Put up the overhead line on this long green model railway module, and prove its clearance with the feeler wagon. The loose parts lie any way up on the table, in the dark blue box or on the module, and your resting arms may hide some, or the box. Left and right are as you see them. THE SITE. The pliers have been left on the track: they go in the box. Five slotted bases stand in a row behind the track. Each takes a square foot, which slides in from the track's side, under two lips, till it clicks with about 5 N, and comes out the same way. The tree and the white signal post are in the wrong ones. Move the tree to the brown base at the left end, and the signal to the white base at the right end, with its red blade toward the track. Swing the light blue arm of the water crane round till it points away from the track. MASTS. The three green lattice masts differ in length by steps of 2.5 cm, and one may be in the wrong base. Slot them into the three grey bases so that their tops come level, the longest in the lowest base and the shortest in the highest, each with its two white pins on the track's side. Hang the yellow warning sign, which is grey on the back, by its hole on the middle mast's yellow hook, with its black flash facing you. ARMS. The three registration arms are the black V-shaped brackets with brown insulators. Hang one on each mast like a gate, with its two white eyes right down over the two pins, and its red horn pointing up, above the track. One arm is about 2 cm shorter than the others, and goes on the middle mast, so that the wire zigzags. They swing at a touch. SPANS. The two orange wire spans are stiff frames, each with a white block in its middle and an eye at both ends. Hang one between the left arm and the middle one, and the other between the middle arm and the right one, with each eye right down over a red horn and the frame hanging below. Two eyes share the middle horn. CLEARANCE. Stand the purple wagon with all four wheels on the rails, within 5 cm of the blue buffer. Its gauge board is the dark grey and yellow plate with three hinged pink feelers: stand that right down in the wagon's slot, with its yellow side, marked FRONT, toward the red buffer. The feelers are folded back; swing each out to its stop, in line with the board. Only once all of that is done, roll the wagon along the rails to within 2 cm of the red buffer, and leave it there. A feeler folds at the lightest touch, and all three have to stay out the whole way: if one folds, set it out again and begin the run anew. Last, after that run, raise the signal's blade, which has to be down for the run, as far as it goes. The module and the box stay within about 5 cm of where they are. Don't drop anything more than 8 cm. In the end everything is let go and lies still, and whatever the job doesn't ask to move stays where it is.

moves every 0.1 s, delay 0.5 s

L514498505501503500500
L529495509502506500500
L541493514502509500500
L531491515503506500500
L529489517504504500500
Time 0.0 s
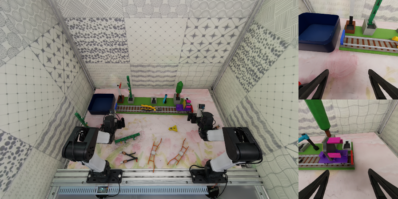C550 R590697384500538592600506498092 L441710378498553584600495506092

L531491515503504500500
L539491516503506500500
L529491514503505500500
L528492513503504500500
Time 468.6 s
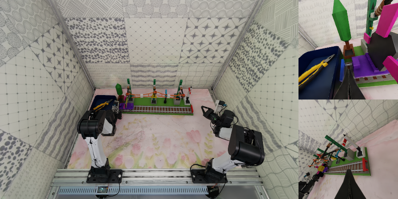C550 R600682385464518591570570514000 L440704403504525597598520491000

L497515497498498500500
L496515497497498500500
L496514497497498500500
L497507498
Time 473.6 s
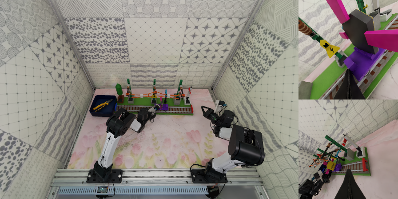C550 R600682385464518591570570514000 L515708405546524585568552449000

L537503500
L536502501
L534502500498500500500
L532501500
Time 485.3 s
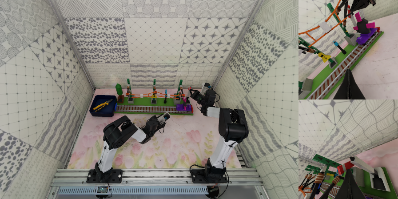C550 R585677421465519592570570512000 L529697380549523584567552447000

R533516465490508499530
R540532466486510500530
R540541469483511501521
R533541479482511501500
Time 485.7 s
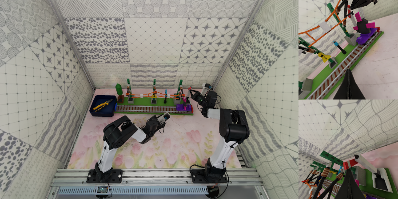C550 R583673417459512590569569522000 L529697380549523584567552447000

R530538483483510502500
R529537484483511502500
R530540483482511502500
R530540484482512502500
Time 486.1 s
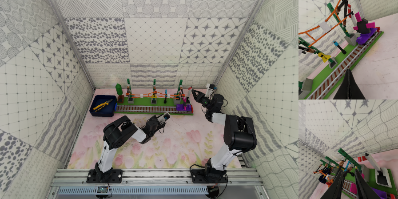C550 R586665407455504589568566532029 L529697380549523584567552447000

R528539487483512502500
R528540488482512503500
R528540488482512503500
R528539488482512503500
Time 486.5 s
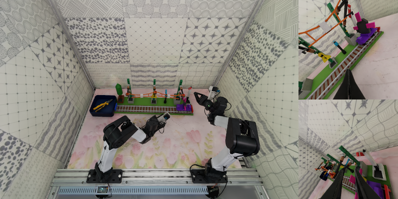C550 R588665402454504589568565532030 L529697380549523584567552447000

R527539489482512503500
R526539492482512503500
R525540495482512503500
R524541496482512503500
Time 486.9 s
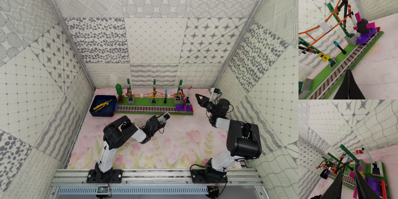C550 R590665398454504589569565533030 L529697380549523584567552447000

R524541496481512503500
R524541497481512504500
R525541497481513504500
R522540497482512504500
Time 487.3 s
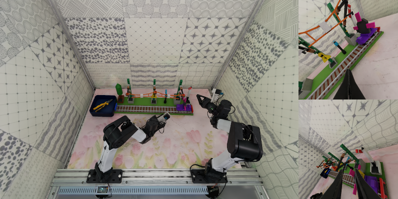C550 R591665396454504589569564533030 L529697380549523584567552447000

R515535498483509504500
R510528500486507503500
R506522500488505503500
R504518499491503502500
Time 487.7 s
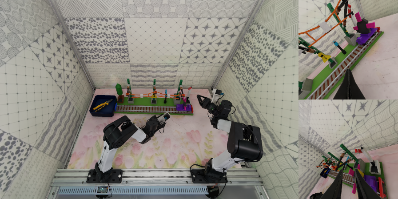C550 R591665396454504589569564533030 L529697380549523584567552447000

R501514499493501502500
R499510499495500502500
R499506499496499501500
R499503499
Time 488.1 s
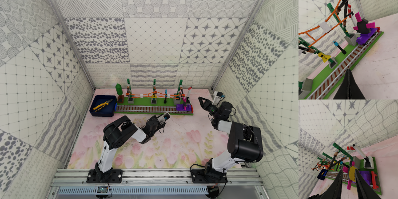C550 R596671395461511591571567522030 L529697380549523584567552447000

hold
R499497501
R500495501
R499495501
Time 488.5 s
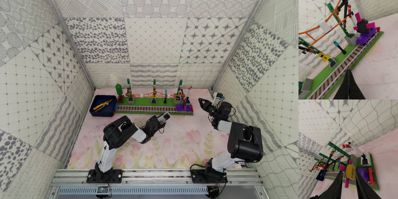C550 R597675395463516591570570516030 L529697380549523584567552447000

R499495501
R499495501
R499496501
R500496501
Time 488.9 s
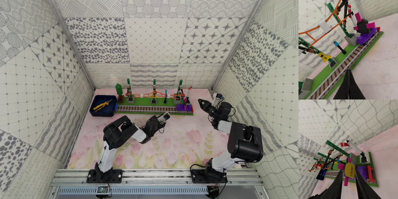C550 R597676395463519591570570514030 L529697380549523584567552447000

R500497501
R499497501
R499498500
hold
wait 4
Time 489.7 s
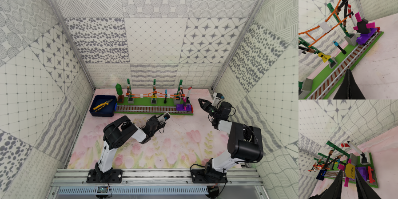C550 R597675395463518591570570514030 L529697380549523584567552447000

hold
hold
hold
hold
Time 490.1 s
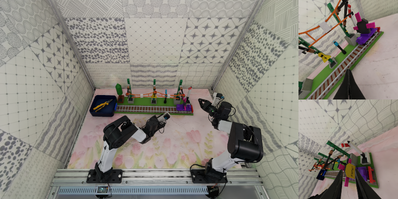C550 R597675395463518591570570515030 L529697380549523584567552447000

hold
hold
hold
hold
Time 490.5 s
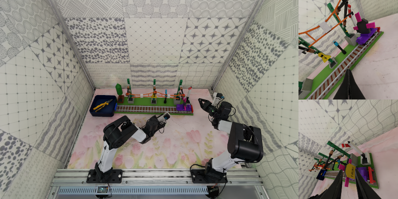C550 R597675395463518591570570515030 L529697380549523584567552447000

done
